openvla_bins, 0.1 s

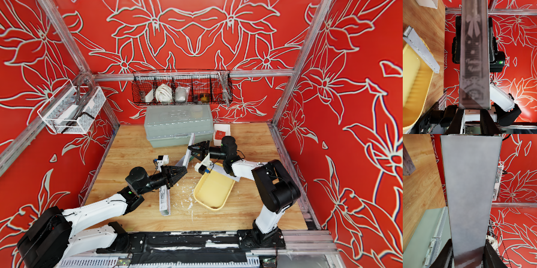R -50 77 782, -98 -11 15, -4 -69 -73, 32. L -75 159 708, 92 -29 28, 0 -69 -72, 16. Camera 859, -3 -67 -74

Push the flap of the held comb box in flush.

128 127 129 128 129 129 72 132 135 125 125 131 134 42
